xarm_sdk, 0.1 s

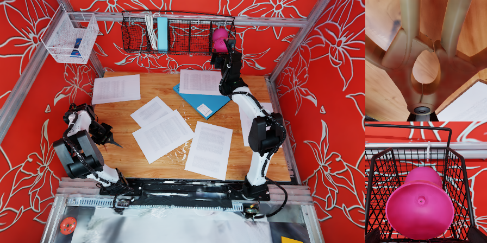R 607 -169 328, 100 1 -6, 1 -100 0, 89. L 219 386 76, -3 -22 -97, 90 -43 7, 15. Camera -121 23 939, 47 0 -88, 3 -100 2
right.set_servo_cartesian([606.8, -169.0, 328.2, -177.4, -86.3, -1.8])
right.set_gripper_position(788)
left.set_servo_cartesian([218.5, 386.1, 75.9, 175.9, 12.4, 63.8])
left.set_gripper_position(137)

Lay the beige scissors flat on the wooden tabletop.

right.set_servo_cartesian([563.3, -154.3, 344.3, -114.0, -78.5, -65.5])
right.set_gripper_position(786)
left.set_servo_cartesian([238.6, 344.6, 93.9, 169.5, 9.5, 65.5])
left.set_gripper_position(5)
